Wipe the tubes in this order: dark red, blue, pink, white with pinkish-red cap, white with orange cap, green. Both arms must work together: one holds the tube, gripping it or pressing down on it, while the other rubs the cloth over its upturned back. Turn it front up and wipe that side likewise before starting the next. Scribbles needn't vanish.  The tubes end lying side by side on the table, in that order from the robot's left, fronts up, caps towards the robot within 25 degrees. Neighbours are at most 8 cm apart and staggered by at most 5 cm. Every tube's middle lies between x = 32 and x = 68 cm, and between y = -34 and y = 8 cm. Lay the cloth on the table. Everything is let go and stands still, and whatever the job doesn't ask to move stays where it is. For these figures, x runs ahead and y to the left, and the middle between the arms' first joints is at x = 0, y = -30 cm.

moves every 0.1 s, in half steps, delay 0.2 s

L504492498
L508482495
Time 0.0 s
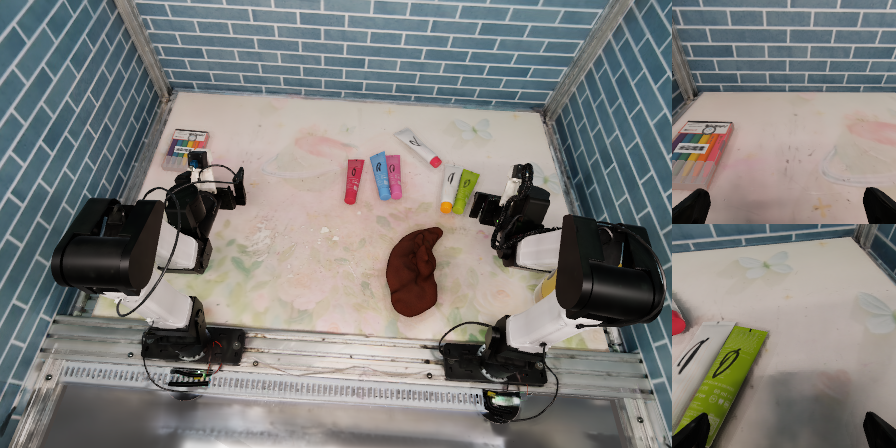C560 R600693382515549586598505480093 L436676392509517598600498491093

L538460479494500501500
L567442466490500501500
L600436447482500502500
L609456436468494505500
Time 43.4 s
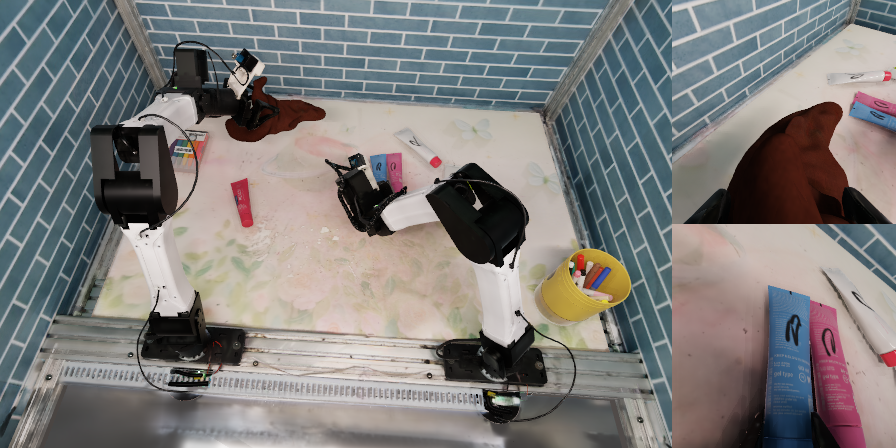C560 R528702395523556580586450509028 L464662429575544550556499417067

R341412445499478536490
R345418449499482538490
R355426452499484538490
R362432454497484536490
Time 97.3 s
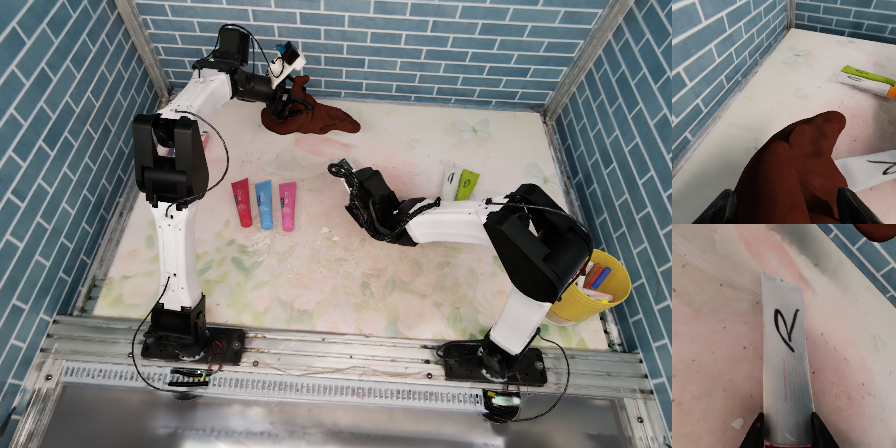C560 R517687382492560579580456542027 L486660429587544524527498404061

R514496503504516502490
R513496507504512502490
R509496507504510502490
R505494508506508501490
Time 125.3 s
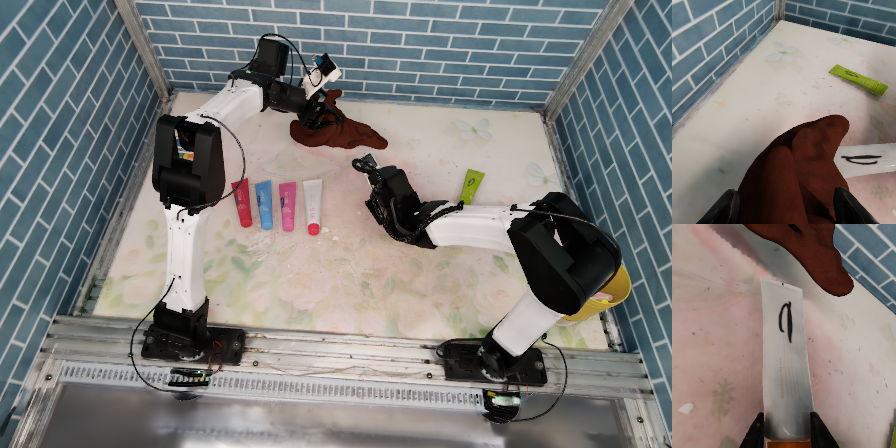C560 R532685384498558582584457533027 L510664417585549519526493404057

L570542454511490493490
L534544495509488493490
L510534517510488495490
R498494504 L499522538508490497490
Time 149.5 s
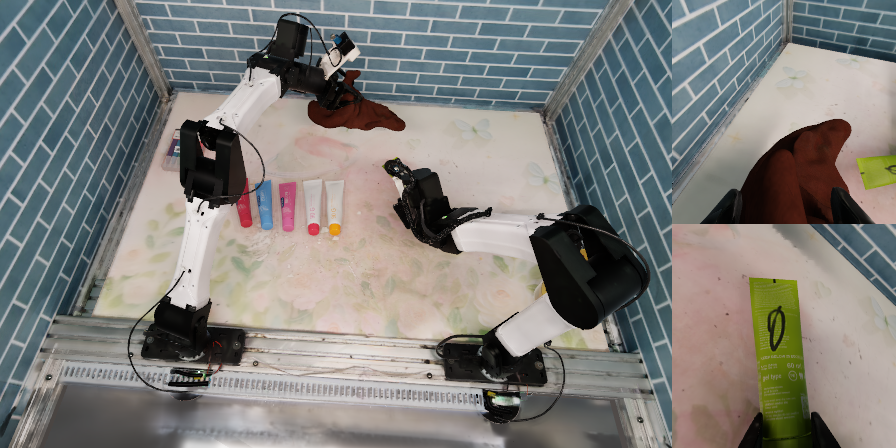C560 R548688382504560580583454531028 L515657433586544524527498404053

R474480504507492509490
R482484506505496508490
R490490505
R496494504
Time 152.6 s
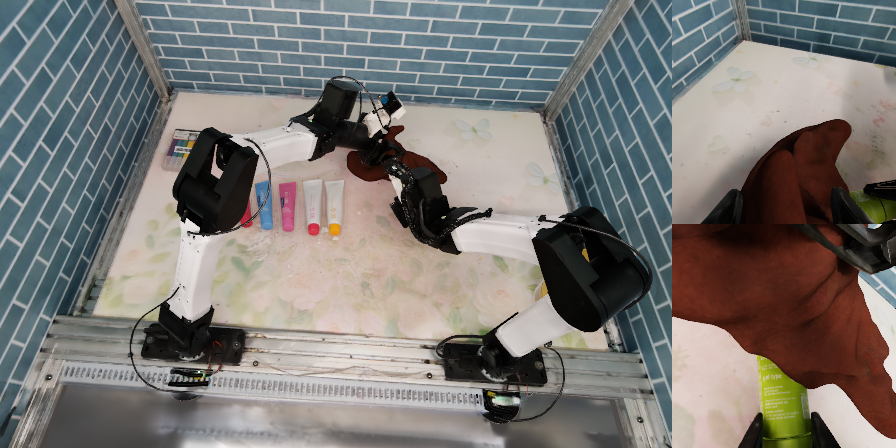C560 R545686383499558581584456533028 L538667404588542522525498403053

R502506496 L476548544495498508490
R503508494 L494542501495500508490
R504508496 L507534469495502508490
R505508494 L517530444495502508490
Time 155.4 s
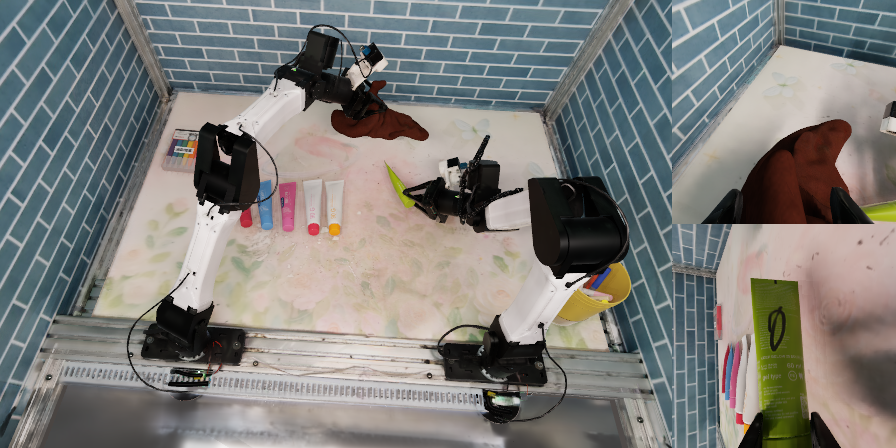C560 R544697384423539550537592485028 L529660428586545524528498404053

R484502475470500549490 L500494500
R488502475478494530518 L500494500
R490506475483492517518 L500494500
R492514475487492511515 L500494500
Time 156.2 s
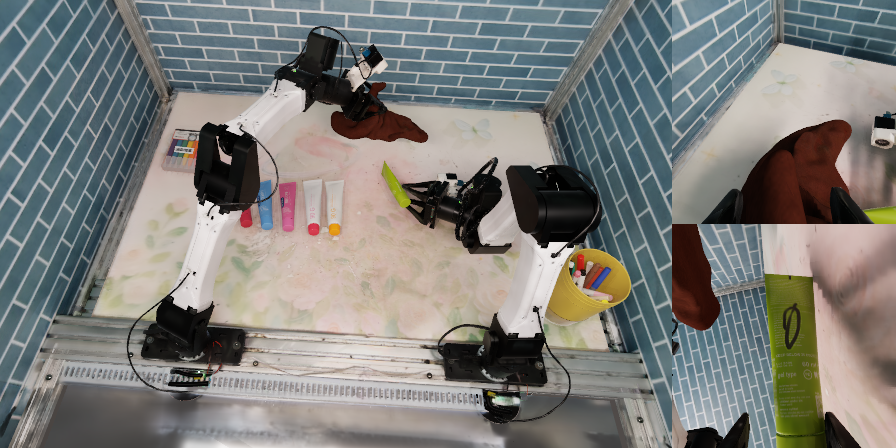C560 R541694384416519550505596473045 L529661428586546523528497404053

R499512490494498501500 L500488500
R500508496503494488500 L500488502
R502506498512492475500 L500488502
R500504498534486447500 L500488500
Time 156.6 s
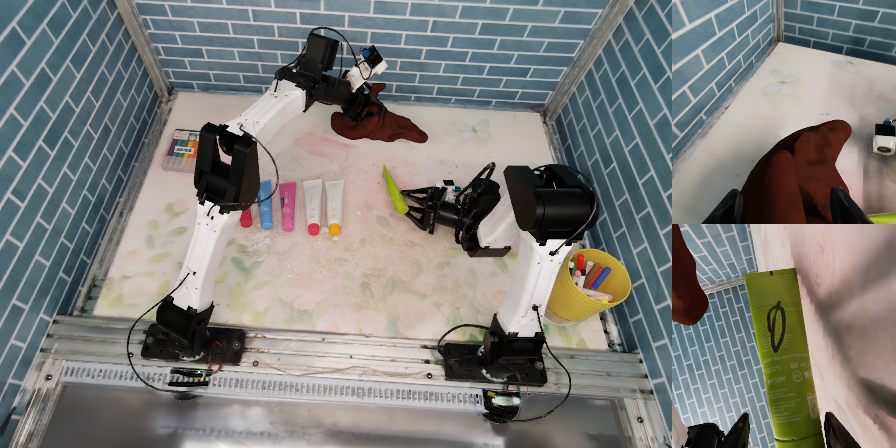C560 R541697381414520547505595469045 L529661428586546523528497404052

R500494504556480423500 L500488500
R498500502569482396500 L500488500
R497516494572486377500 L500490500
R499532484569494364500 L500490500
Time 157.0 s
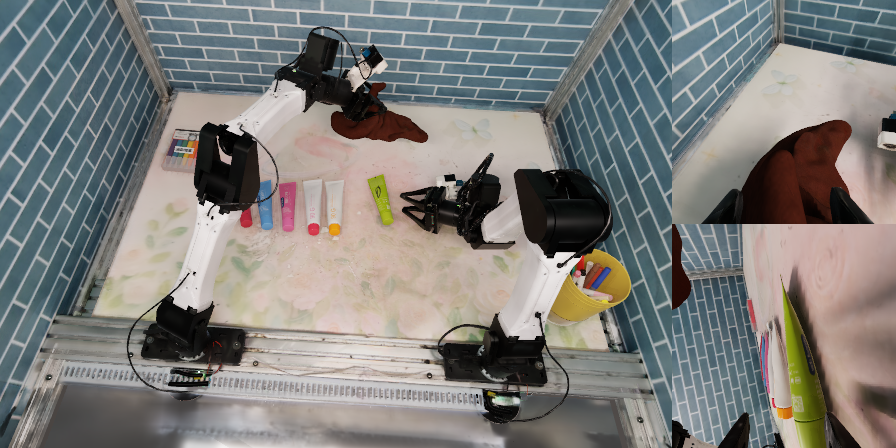C560 R541696381419534547532594488045 L529661428586545524528497404052

R511542483566502358500 L500490500
R525544486560512358525 L500490500
R536536495558518361525 L500490500
R545518506550522383513 L500492500
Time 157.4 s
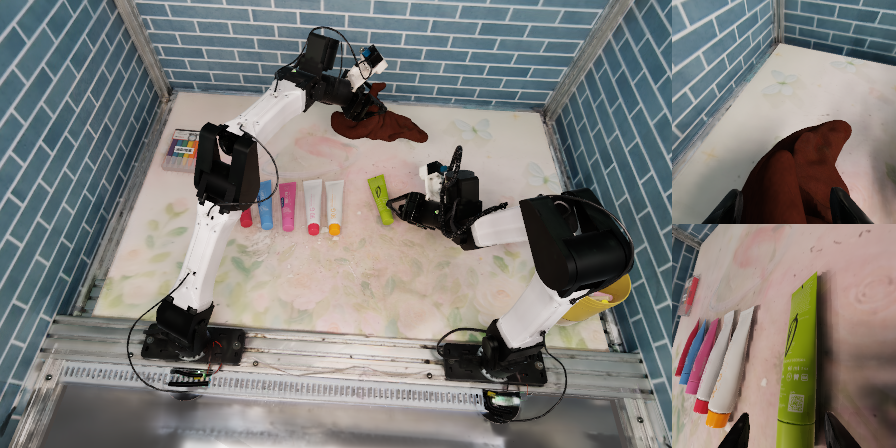C560 R536699377444559558580557520056 L529661428586545524528497404052

R549502512542522406500 L500494500
R552494518529520439500
R543492514519516460500
R531494509510512477500
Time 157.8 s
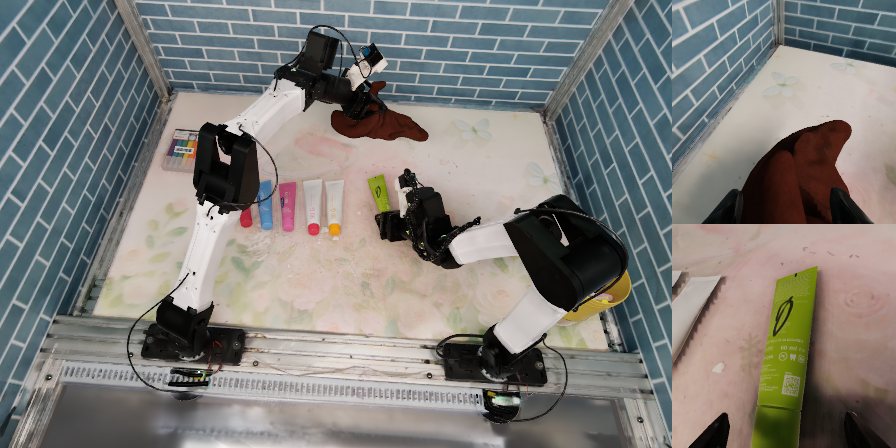C560 R537702376475564572597511524070 L529660428586545524528498404052

R518496504507508483500
R512496501505504488500
R508496501505504490500
R506498499503502492500
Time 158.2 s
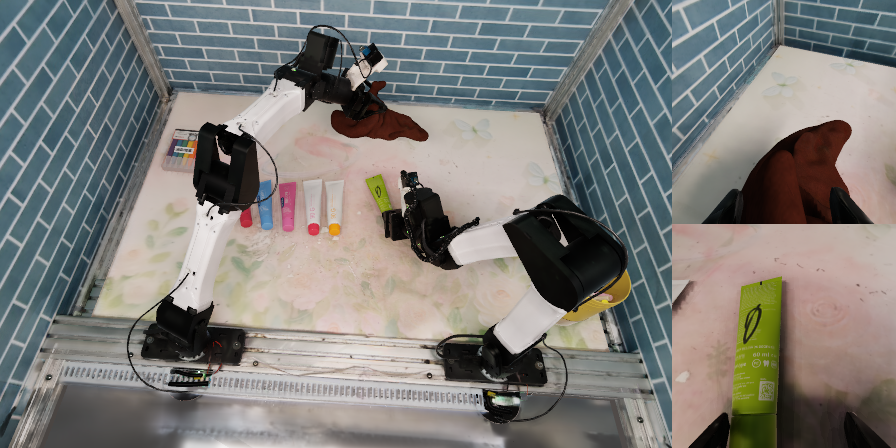C560 R541701377482563575598504520070 L529660428586545524528498404052

R504498500
hold
hold
hold
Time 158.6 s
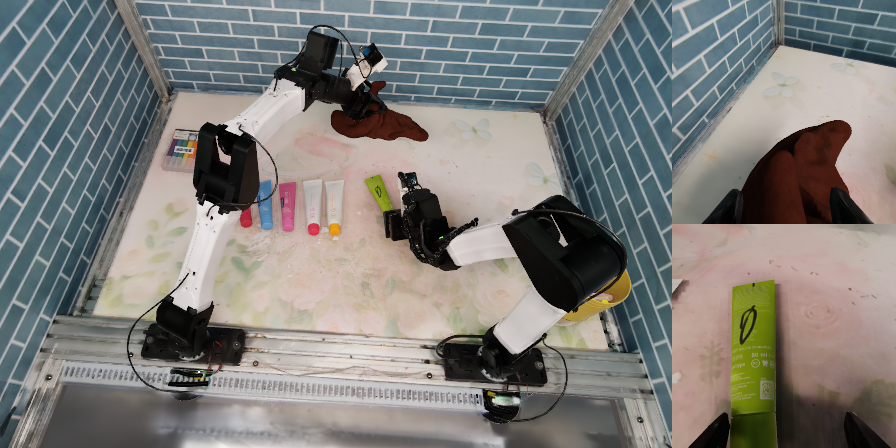C560 R541701377485562577598500519070 L529660428586545524528498404052

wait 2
R498486498 L500500502500492500490
R496472498 L500500502500484500490
R494438501501500494473 L498500502500472500490
R489408507507500485473 L500500502500462500490
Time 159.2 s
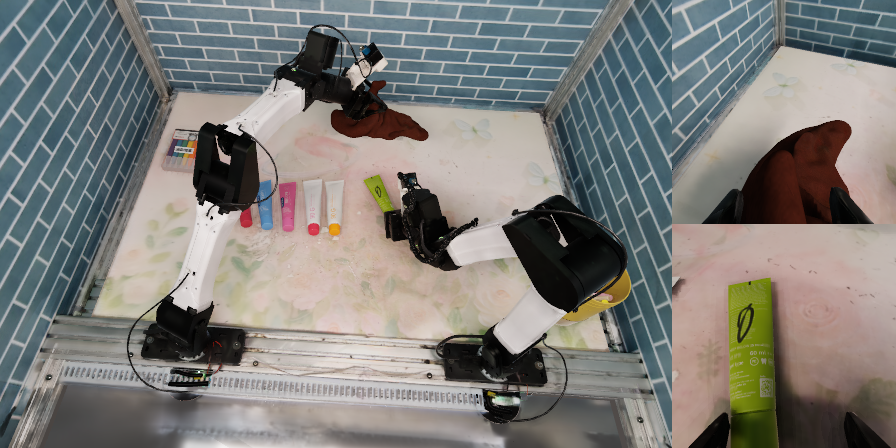C560 R542701376486564576598499519070 L528660429585545526530499405052

R487402511510498473485 L504502506500468498490
R491418507511498459500 L508502505500476498490
R497478484510492447500 L507506507500484498490
R497520468509486441500 L501514506498490500490
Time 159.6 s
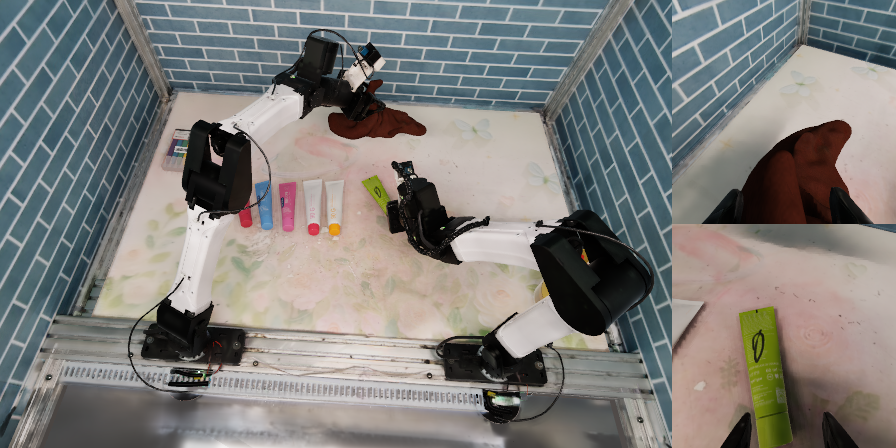C560 R538687377490561579597489521043 L528658429581545538543499410052

R501538470510486447500 L500516502498494500490
R504544478510490455500 L502514500
R506522496512496473500 L502514498
R501498508513498487500 L500506498
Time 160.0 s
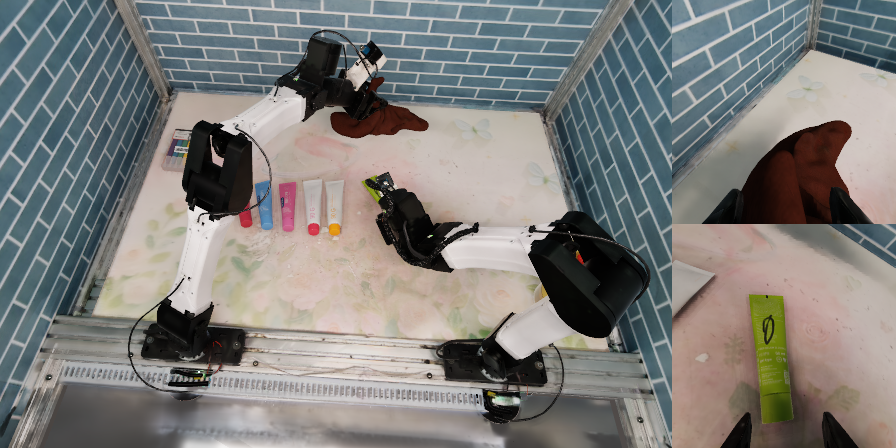C560 R537693371499561579588462530043 L528659430579544542547499412052

R499484514512502499500
R497486514508502501500 L502498498
R497492510506502501500 L502498498
R497494508 L502498498
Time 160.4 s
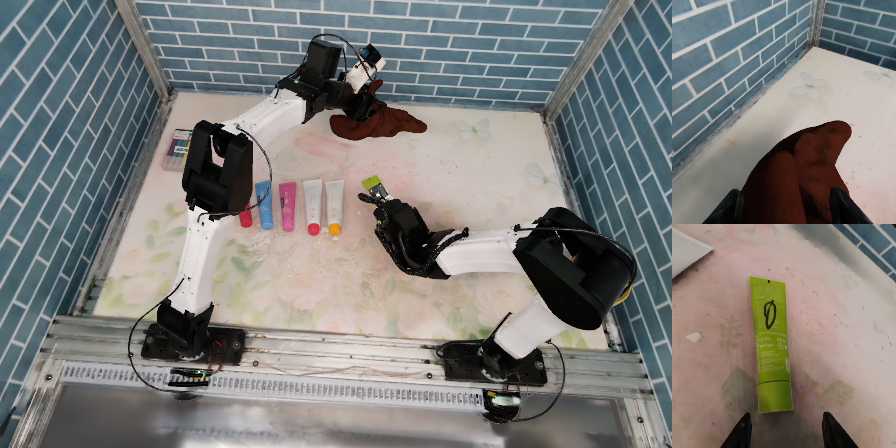C560 R538693371502558581585456529043 L527660430579545542548499412052

R497494506 L502500498
R498496504
R498498502
hold
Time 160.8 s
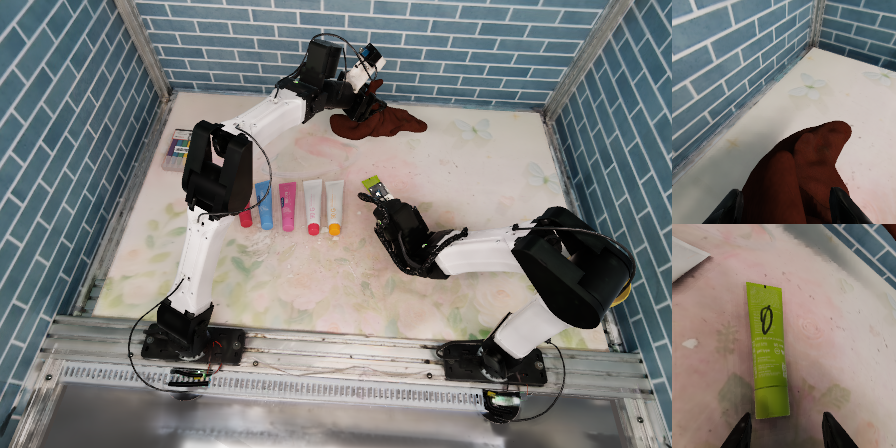C560 R538693372502556583585456528043 L528660430579545542548499412052

hold
hold
R497504510500496500500
R492508521500492500500
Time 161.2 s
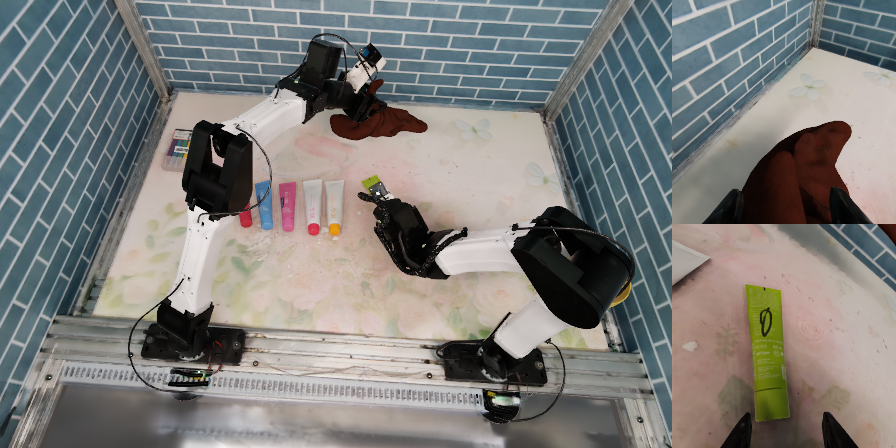C560 R538693372502556583585456528043 L528660430579545542548499412052

R487522535498486502500
R480530548498482502500
R478534546500482504500
R473534538505484508500
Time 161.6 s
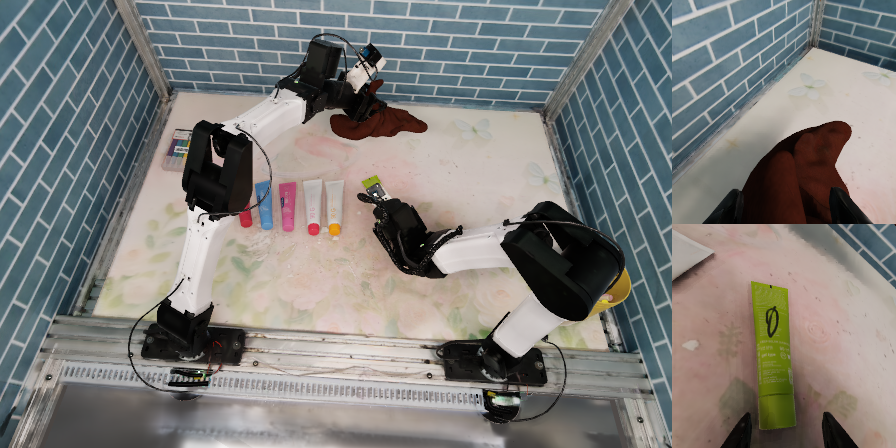C560 R537697375501558581583454532043 L528660430579545542548499412052

R472526526507488509500
R480522520507492509500
R489522509501494506500
R496524500496494502500
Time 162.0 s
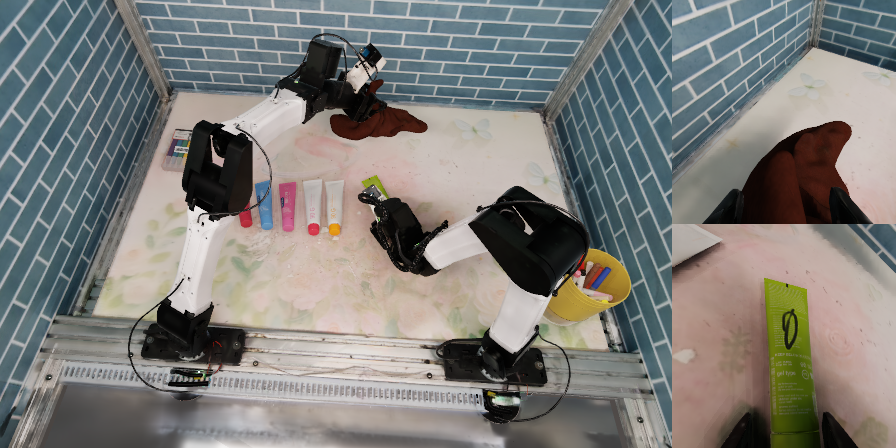C560 R534702379496555583583455534042 L528660430579545542548499412052

R502524496494494499467
R505526494492496497467
R505526492492496497482
R505526492490496499483
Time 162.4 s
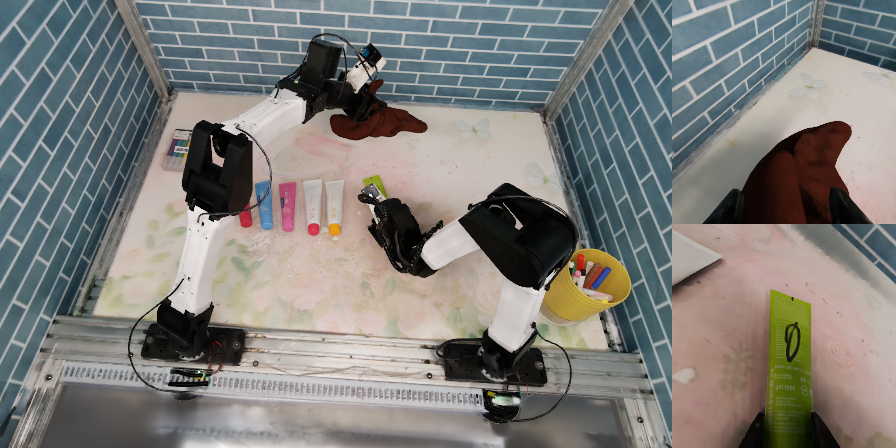C560 R534703381494553585583455533027 L528660430579545542548499412052

R507520491490496499483
R509512491490496499490
R526478496490500497490
R544444500488502497490
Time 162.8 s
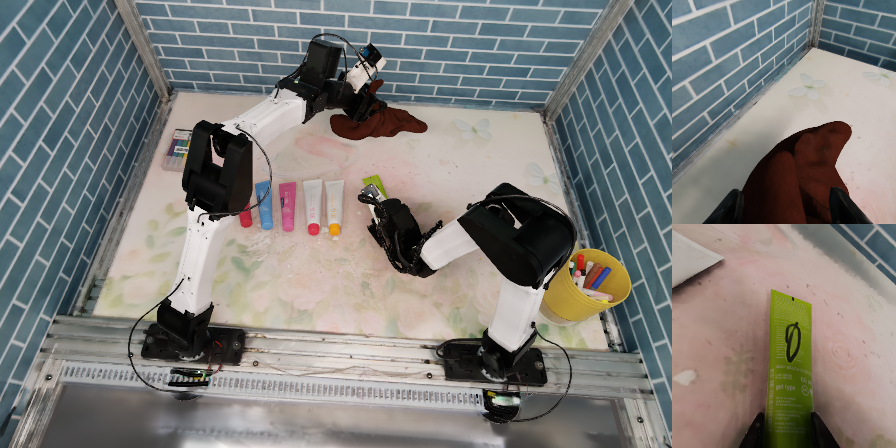C560 R533703381494553585583455533027 L528660430579545542547499412052

R559412507490504497490
R559388515494506501490
R537412515
R519444506494498499490
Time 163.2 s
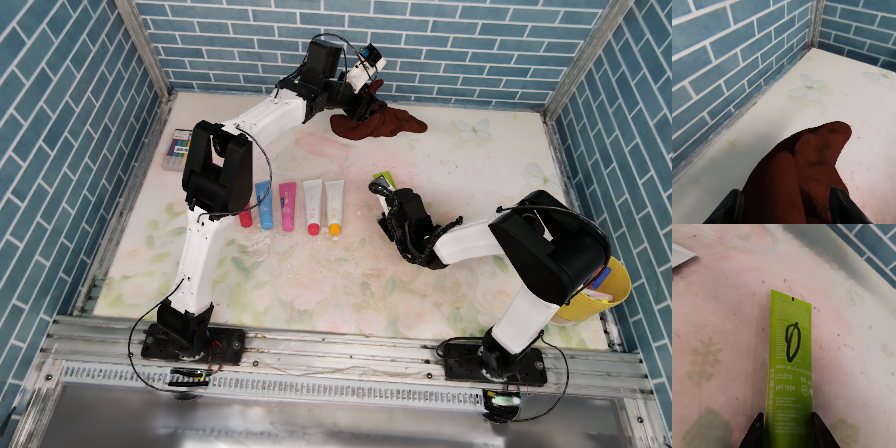C560 R542692382498556583584456532027 L528660430579545542547499412052

R506480497492496499490
R502494496492496499490
R500484502
R497476508503498506490
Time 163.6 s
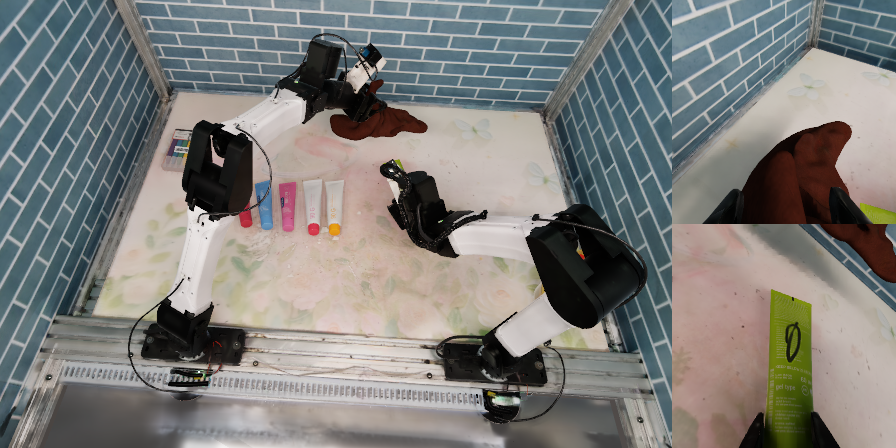C560 R545688381500559581583455533027 L528660430579545542547499412051

R495472512504498506490
R495470512507498507490
R495470512506500505490
R497476508506500505490
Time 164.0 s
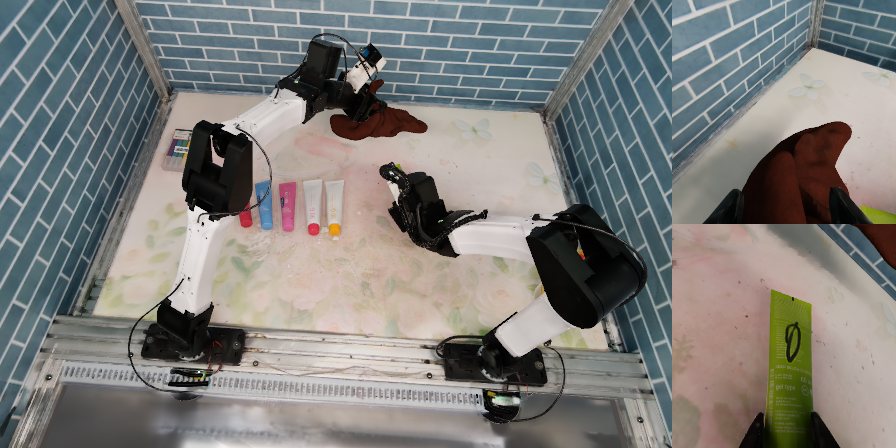C560 R545688381499560580583455534027 L528660430579545542547499412051

R497486506
hold
hold
hold
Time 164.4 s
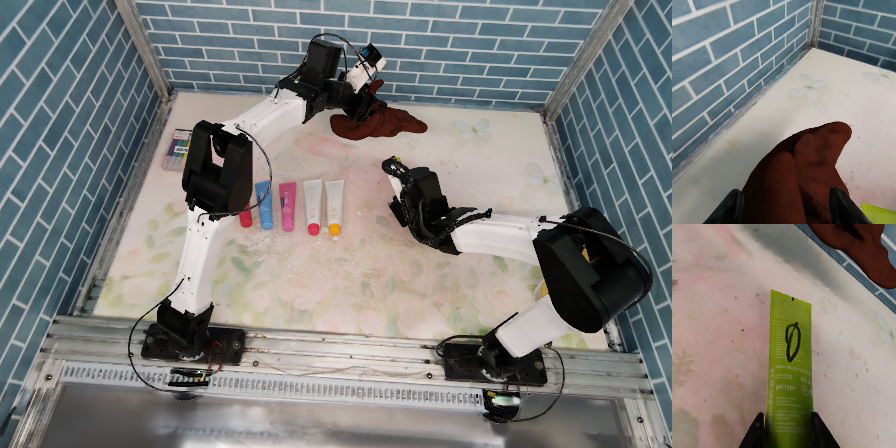C560 R544685383498558581584456534027 L528660430579545542547499412051

L500500500
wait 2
L500498500
R500504500492500519490
R498508500483500536490 L500496500
R496512496469504563490 L502496500
R487514493459504586490 L502494500
R479518488449504605490 L502494500
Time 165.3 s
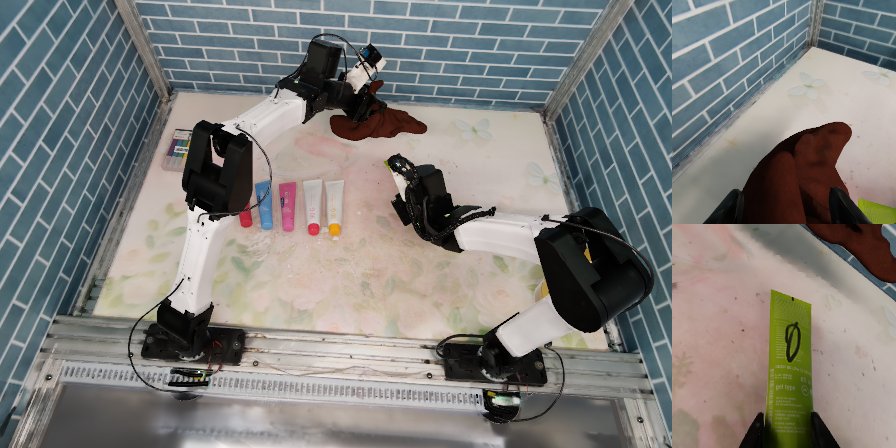C560 R546687384492562578589469534027 L528660429579545542547498412051

R472522480444504615490 L502494500
R464524475440502622490 L502494502
R456528474438502624490 L502494502
R454526474437502628490 L500496502
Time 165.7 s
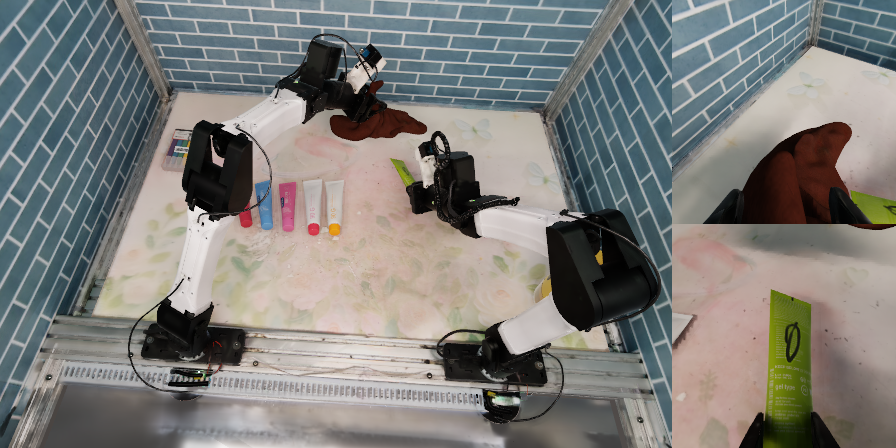C560 R548688385465565567594522527027 L528660429579545542547498412051

R454520474439504630490
R458514474443506629490 L500504500
R459512471443508629490 L500504500
R464508475450508621490 L498504500
